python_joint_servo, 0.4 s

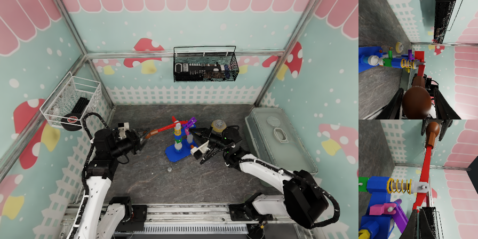R joints 31 76 39 38 -31 -93, 303 -18 277, 47 89 0, -7 3 100, 2. L joints 0 47 46 -18 48 -74, 266 185 306, 65 -73 -21, 12 -17 98, 42. Camera -115 47 883, 63 -1 -78, -1 -100 0
right.servo_j([0.546, 1.332, 0.683, 0.659, -0.534, -1.627])
right.gripper.move(0.002)
left.servo_j([-0.001, 0.816, 0.802, -0.320, 0.835, -1.288])
left.gripper.move(0.042)

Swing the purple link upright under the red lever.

right.servo_j([0.395, 1.365, 0.619, 0.756, -0.606, -1.632])
left.servo_j([-0.031, 0.868, 0.956, -0.525, 0.776, -1.186])
left.gripper.move(0.041)
